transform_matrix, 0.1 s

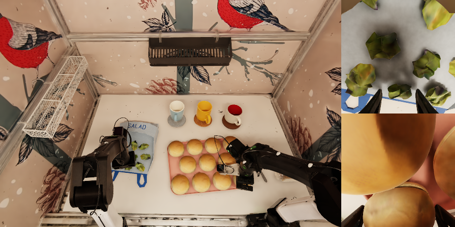R 183 -236 36, -1 -12 -99, 96 -29 3, 93. L 303 295 20, 1 -1 -100, 7 -100 1, 48. Camera -74 108 897, 61 -5 -79, -10 -99 -1
right matrix: 0.293 0.956 -0.006 0.183 0.949 -0.291 -0.122 -0.236 -0.118 0.030 -0.993 0.036; gripper: 0.093
left matrix: 0.998 0.068 0.008 0.303 0.068 -0.998 -0.010 0.295 0.008 0.011 -1.000 0.020; gripper: 0.048

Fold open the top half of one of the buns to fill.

right matrix: 0.303 0.953 0.000 0.184 0.947 -0.301 -0.115 -0.236 -0.109 0.035 -0.993 0.036
left matrix: 0.998 0.066 0.004 0.299 0.066 -0.998 -0.010 0.294 0.003 0.010 -1.000 0.011; gripper: 0.047
